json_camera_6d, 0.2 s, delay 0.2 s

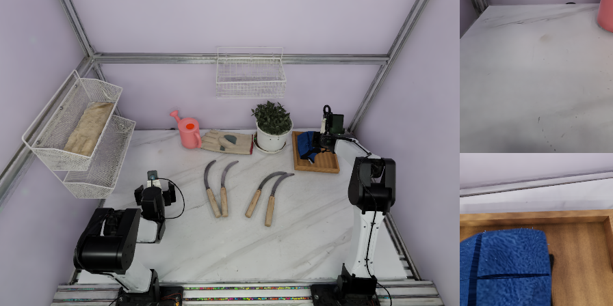R 400 -60 1083, 9 -9 99, 99 10 -8, 9. L -285 129 938, -26 -46 85, 97 -10 24, 93. Camera 887, 1 -63 -78
{"right": {"position": [0.400, -0.060, 1.083], "rotation": [0.092, -0.991, -0.099, 0.992, 0.100, -0.078], "gripper": 0.009}, "left": {"position": [-0.285, 0.129, 0.938], "rotation": [0.022, -0.883, -0.468, 0.967, -0.101, 0.235], "gripper": 0.093}}

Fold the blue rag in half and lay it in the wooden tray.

{"right": {"position": [0.421, -0.045, 1.101], "rotation": [0.072, -0.994, -0.081, 0.995, 0.077, -0.059], "gripper": 0.000}, "left": {"position": [-0.285, 0.129, 0.938], "rotation": [0.022, -0.883, -0.469, 0.967, -0.101, 0.235], "gripper": 0.093}}
